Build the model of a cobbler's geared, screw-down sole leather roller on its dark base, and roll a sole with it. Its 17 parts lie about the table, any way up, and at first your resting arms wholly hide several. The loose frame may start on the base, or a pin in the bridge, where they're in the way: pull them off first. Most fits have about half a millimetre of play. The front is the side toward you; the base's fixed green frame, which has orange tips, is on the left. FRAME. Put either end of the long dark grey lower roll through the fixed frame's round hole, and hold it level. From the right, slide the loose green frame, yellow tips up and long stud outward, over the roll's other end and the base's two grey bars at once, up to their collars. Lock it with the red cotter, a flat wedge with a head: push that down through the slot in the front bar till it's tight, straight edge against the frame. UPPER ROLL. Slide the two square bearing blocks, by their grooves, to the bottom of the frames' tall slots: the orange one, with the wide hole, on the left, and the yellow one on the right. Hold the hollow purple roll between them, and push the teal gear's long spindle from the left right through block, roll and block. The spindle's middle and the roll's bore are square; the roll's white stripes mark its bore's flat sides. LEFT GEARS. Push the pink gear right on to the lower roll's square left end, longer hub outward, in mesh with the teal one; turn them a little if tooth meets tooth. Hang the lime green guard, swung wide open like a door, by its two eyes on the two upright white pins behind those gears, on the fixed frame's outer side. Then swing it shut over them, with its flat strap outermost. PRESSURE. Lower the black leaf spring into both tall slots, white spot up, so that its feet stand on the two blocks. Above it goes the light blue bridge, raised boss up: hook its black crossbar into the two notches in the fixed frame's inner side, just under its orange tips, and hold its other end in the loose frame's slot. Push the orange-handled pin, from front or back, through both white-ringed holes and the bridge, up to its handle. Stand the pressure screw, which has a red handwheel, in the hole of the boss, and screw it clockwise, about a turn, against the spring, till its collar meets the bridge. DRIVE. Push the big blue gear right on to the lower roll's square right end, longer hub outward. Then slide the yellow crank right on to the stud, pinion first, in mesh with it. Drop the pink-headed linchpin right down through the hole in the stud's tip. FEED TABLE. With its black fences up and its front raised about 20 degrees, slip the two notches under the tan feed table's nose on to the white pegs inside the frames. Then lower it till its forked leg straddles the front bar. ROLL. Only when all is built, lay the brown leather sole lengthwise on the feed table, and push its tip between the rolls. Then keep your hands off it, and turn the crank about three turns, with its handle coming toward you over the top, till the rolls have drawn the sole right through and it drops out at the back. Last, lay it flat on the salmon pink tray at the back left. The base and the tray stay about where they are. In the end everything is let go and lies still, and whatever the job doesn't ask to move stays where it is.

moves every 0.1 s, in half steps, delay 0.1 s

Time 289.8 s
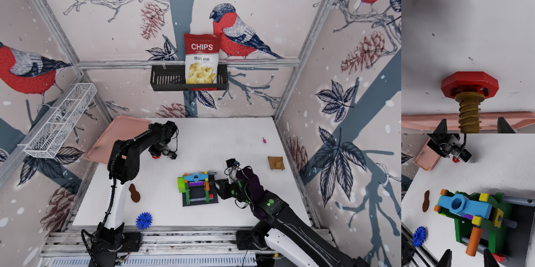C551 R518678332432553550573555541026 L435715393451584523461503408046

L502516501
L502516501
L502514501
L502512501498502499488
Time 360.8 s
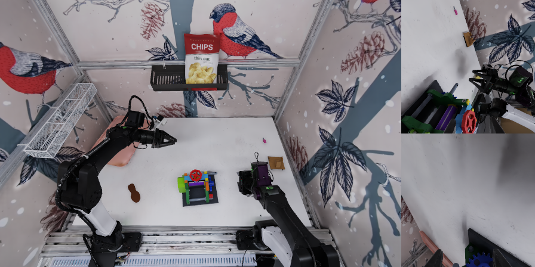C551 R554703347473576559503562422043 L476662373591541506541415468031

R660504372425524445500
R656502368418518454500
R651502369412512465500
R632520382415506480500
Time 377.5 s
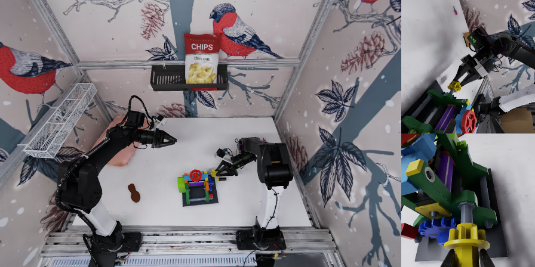C551 R521703354417550473490534593020 L476662373591541506541415468031

R460498495500500509490
R500500500500500500490
hold
hold
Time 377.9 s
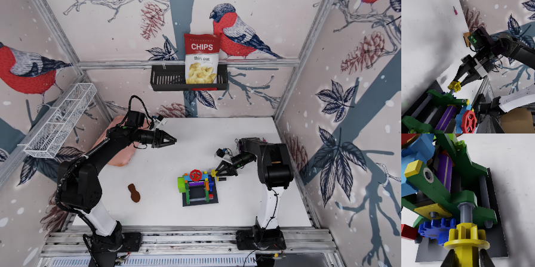C551 R521703354418550474491535593020 L476662373591541506541415468031

hold
R496498500485500503490
R496496500469500506490
R496498500486500509490
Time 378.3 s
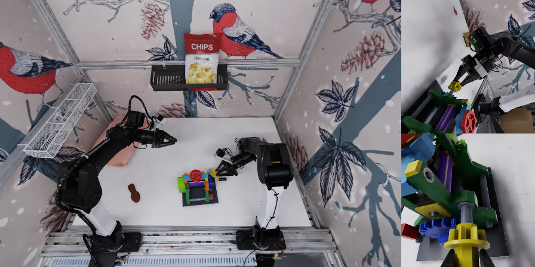C551 R521703354418550472491537592020 L476662373591541506541415468031

R494498499511502510490
R496498500533502511490
R497498501545502513490
R497498501521502507490
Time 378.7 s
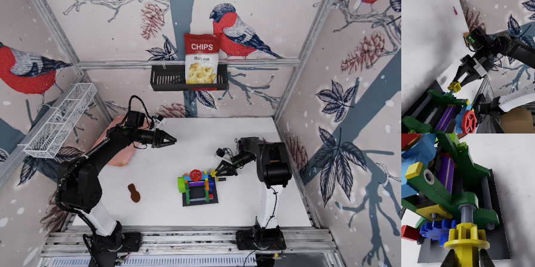C551 R521703354417549473490534593020 L476662373591541506541415468031

R496498500491500504490
R489498499483502502490
R485498499485502503490
R486496497493502505490
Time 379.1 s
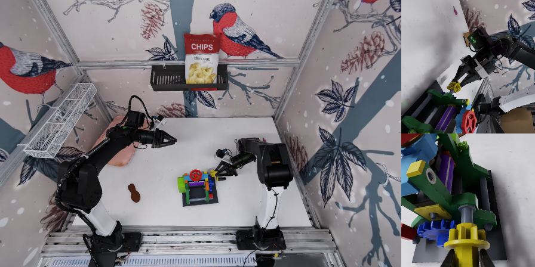C551 R520703354417550473489532594020 L476662373591541506541415468031

R483496498493502505490
R479498498494502506490
R479498498494502506490
R477496497494502506490
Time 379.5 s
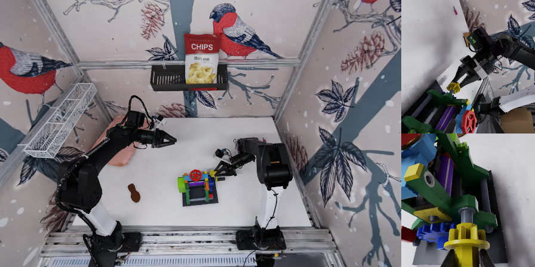C551 R520703354418550473489533594020 L476662373591541506541415468031

R471498496496502507490
R472498497497502505490
R468498497499502506490
R463498496501500507490
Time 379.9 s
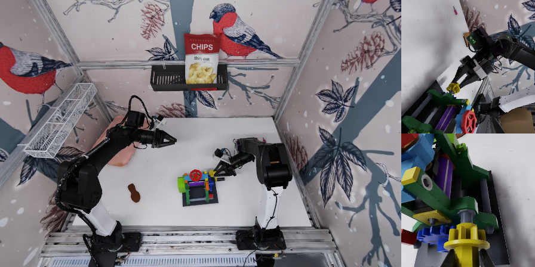C551 R519703354418550473490535593020 L476662373591541506541415468031

R464498495501500507490
R468498497503500508490
R472498497503500508490
R488498498501502507490
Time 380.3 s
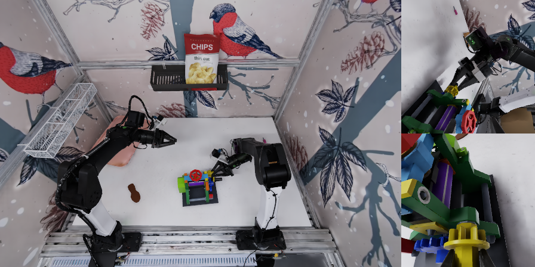C551 R516703353418550472489535593020 L476662373591541506541415468031

R488498498501502507490
R488498498501502507490
R488498498501502507490
R488498498501502507490
R488498498501502507490
R494498499500502504514
R497500501499500502514
R497500501499500502512
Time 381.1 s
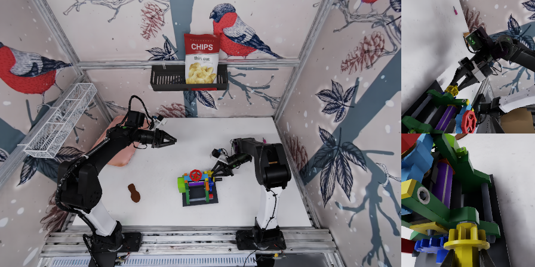C551 R516703353418550472489535593026 L476662373591541506541415468031

hold
R513496505
R525490509
R543482516500502500500
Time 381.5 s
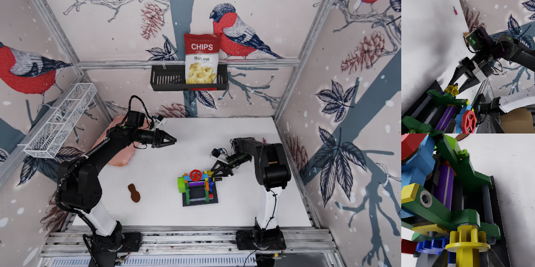C551 R516702353418549471489535593032 L476662373591541506541415468031

R558482519499504497500
R576508540500520487500
R589534558502532474500
R605554585505548464500
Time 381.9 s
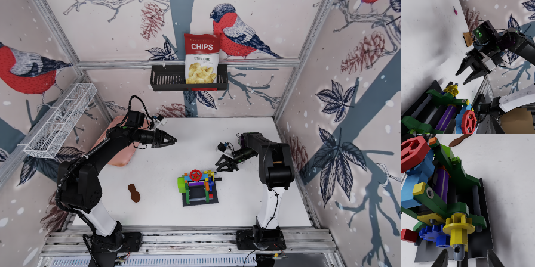C551 R523697359416550478494532595032 L476662373591541506541415468031

R617556609511562458500
R626552621515572458506
R632546626519578460506
R640542628520582466505
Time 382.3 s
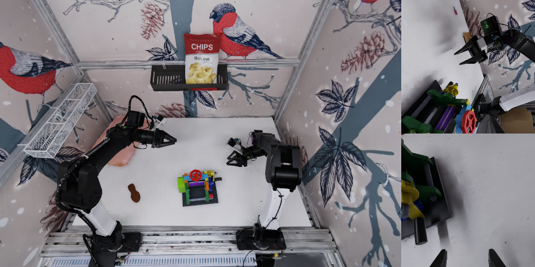C551 R540704374423564503526527593036 L476662373591541506541415468031

R648542630522586471500
R658538624526588476500
R663532620531590480500
R669524612535592485500
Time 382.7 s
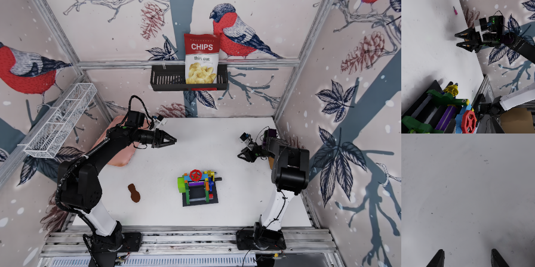C551 R560710389439571535562516576039 L476662373591541506541415468031

R675518606538594488500
R676508591542592493500
R675502576545590497500
R658500561543582500500
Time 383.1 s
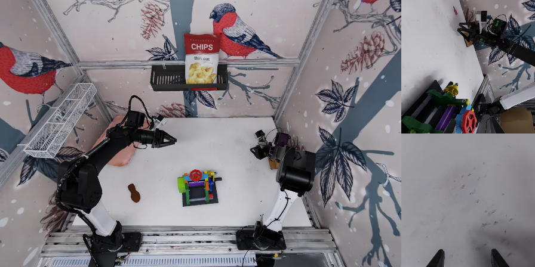C551 R583713401463566565589505546039 L476662373591541506541415468031

R644492553543572500500
R602498556537552499500
R567510558529536497500
R543508543521524495500
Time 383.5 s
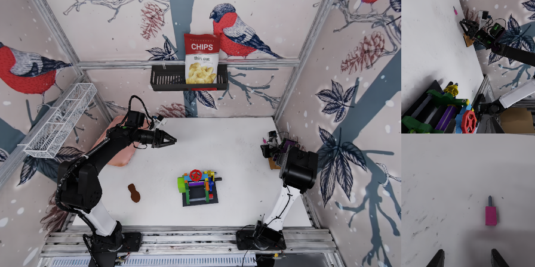C551 R599716408483556581598503519039 L476662373591541506541415468031

R534496534517518493500
R530478525518514491500
R529476522515512492500
R526482518514512491500
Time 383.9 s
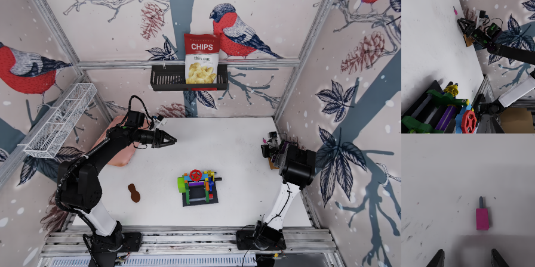C551 R601718410486555583599504514039 L476662373591541506541415468031

R527484517513510493500
R524486515513508493500
R517488511510506494500
R513490509507504495500
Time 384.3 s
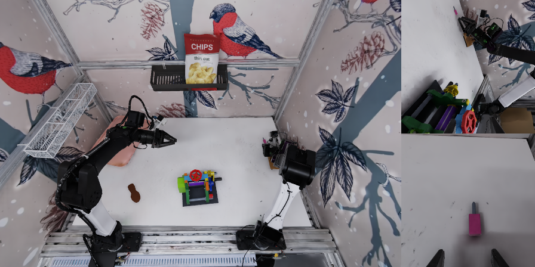C551 R603717411490552585599501511039 L476662373591541506541415468031

R509492505505502498500
R505496503
hold
hold
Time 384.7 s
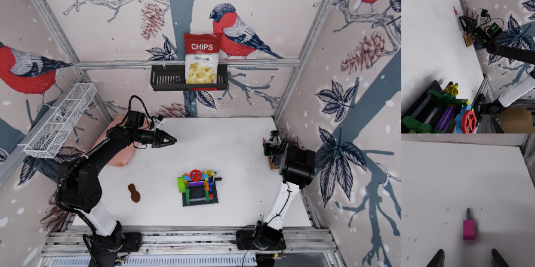C551 R604716413492550586600500510039 L476662373591541506541415468031

hold
hold
R499510511498496499500
R499516522498492499500
R499520524497490501500
